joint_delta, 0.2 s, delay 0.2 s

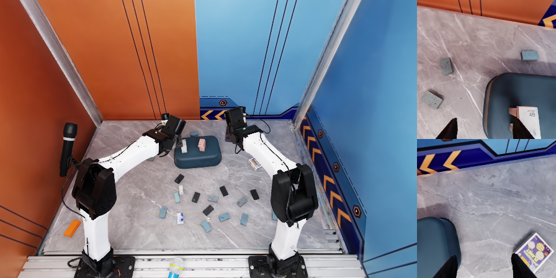R joints 20 105 88 -33 21 22, 481 -194 192, 69 -13 -71, -18 -98 1, 54. L joints -31 115 96 -35 -28 -34, 479 107 158, 69 13 -72, 20 -98 1, 55. Camera -126 -65 872, 65 0 -76, 0 -100 -1

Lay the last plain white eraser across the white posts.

R500500500500500500501 L543447427550530553501
